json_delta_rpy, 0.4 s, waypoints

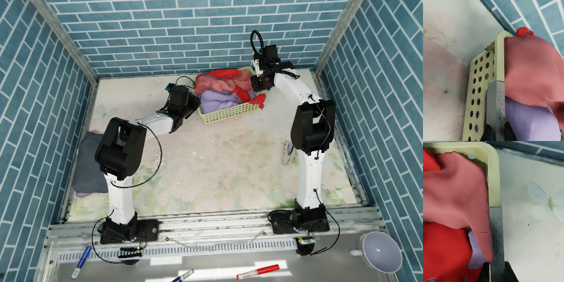R 565 -226 115, 52 3 -86, 20 -98 9, 14. L 517 54 92, 76 -37 -54, 21 -64 74, 12. Camera -86 6 868, 46 -1 -89, -5 -100 -1

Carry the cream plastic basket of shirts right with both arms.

{"right": {"position": {"x": 20.8, "y": -91.9, "z": 26.0}, "rotation": {"roll": 0.0, "pitch": -3.6, "yaw": -5.6}, "grip": 0.00}, "left": {"position": {"x": 51.8, "y": -93.1, "z": 44.9}, "rotation": {"roll": -3.3, "pitch": -6.9, "yaw": -4.3}, "grip": 0.00}}
